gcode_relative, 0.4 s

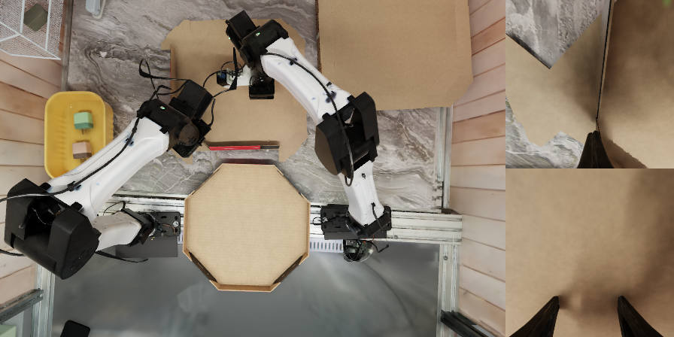R 390 -40 15, 0 -1 -100, 100 1 0, 59. L 240 148 30, 0 0 -100, 72 -69 0, 0. Camera 139 -13 739, 2 0 -100, -3 -100 0

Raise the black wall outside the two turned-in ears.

T1 G91 G1 X-0.2 Y0.0 Z-0.2 A0.0 B0.0 C0.0 S60.4
T2 G91 G1 X-20.1 Y35.1 Z11.5 A-1.3 B-1.4 C0.1 S0.0
